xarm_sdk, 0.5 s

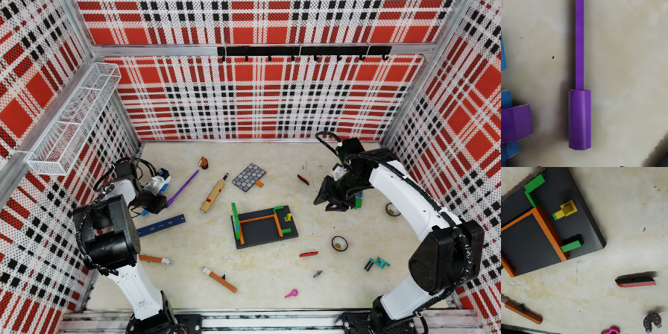R 301 -164 185, 5 40 -92, -30 -87 -39, 36. L 396 390 56, 40 -22 -89, -49 -87 -1, 39. Camera -121 64 886, 64 -1 -77, -1 -100 0
right.set_servo_cartesian([301.5, -163.9, 185.0, -156.8, 4.4, -17.1])
right.set_gripper_position(337)
left.set_servo_cartesian([396.1, 390.5, 56.2, -179.6, -27.1, -29.8])
left.set_gripper_position(364)

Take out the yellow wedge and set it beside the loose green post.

right.set_servo_cartesian([344.2, -137.2, 132.9, -169.0, 35.4, -62.6])
right.set_gripper_position(336)
left.set_servo_cartesian([395.5, 391.1, 54.9, -179.9, -26.7, -29.6])
left.set_gripper_position(368)
